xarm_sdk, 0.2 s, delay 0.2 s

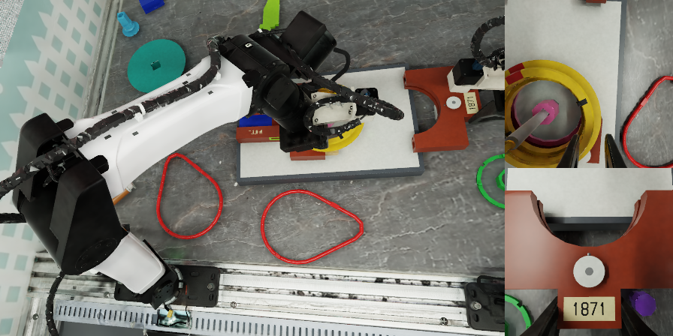R 331 -236 57, -2 52 -86, 100 6 1, 50. L 256 25 105, 0 -34 -94, -100 -7 2, 20. Camera -1 3 712, 31 21 -93, 7 -98 -20
right.set_servo_cartesian([331.5, -236.3, 56.9, 179.2, -31.2, 94.1])
right.set_gripper_position(457)
left.set_servo_cartesian([256.2, 24.7, 104.8, 178.6, -20.1, -85.5])
left.set_gripper_position(184)

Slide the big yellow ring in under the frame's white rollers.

right.set_servo_cartesian([331.5, -236.2, 57.1, 179.2, -31.2, 94.2])
right.set_gripper_position(92)
left.set_servo_cartesian([259.6, 24.5, 111.7, 178.9, -20.2, -85.6])
left.set_gripper_position(177)
